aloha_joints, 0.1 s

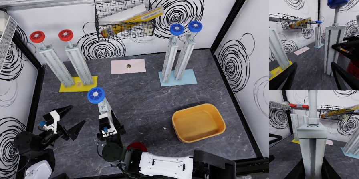R joints 76 107 62 40 59 -1, 261 117 240, 96 27 -4, 28 -96 9, 30. L joints 24 59 11 51 72 -3, 265 249 227, 67 -74 3, -74 -67 -1, 89. Camera 15 4 865, 50 1 -87, -1 -100 -1
[0.416, 1.023, 0.201, 0.883, 1.260, -0.052, 0.96, 1.319, 1.870, 1.082, 0.695, 1.035, -0.010, 0.33]

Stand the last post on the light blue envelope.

[0.416, 1.023, 0.201, 0.883, 1.260, -0.052, 0.96, 1.319, 1.836, 1.090, 0.756, 1.044, -0.015, 0.12]
